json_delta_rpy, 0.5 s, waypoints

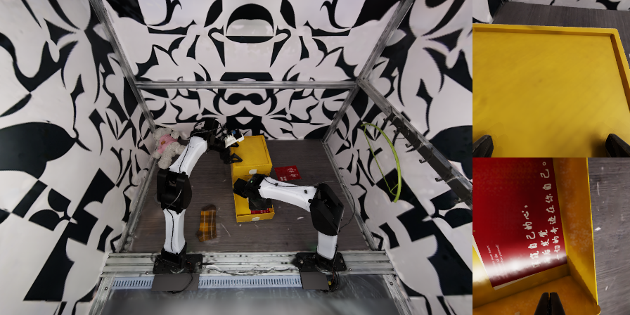R 228 -70 88, 18 -31 -94, -7 -95 30, 0. L 438 49 235, 12 -82 -57, -99 -14 0, 89. Camera -127 76 894, 63 -2 -78, -1 -100 2

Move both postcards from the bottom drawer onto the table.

{"right": {"position": {"x": 4.3, "y": 7.6, "z": 7.3}, "rotation": {"roll": 2.7, "pitch": -1.6, "yaw": -0.5}}, "left": {"position": {"x": 4.7, "y": 1.7, "z": -11.7}, "rotation": {"roll": 1.4, "pitch": 0.5, "yaw": 1.0}}}
